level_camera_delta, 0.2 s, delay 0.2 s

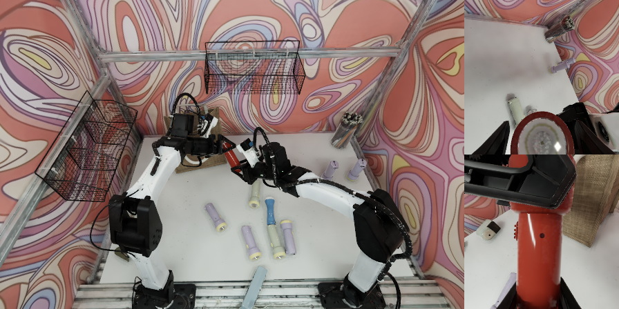R 1 678 482, -79 44 43, 56 25 79, 36. L -34 619 533, 81 47 34, 58 -71 -40, 71. Camera 882, -2 78 63, 100 2 0

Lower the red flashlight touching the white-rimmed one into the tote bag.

R500500500500500500464 L501498503502499500439
